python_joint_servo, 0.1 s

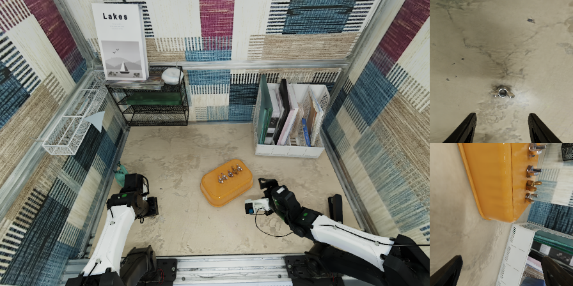R joints 40 59 19 6 18 -79, 266 -144 99, 78 28 -55, 52 19 83, 88. L joints 6 58 38 -55 -2 -5, 197 330 83, 25 6 -97, 21 -98 -1, 61. Camera -106 52 891, 62 0 -78, -2 -100 -1
right.servo_j([0.705, 1.031, 0.340, 0.099, 0.307, -1.383])
right.gripper.move(0.088)
left.servo_j([0.112, 1.004, 0.672, -0.956, -0.030, -0.091])
left.gripper.move(0.061)

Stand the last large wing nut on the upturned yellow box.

right.gripper.move(0.089)
left.servo_j([0.117, 1.007, 0.560, -0.800, -0.023, -0.059])
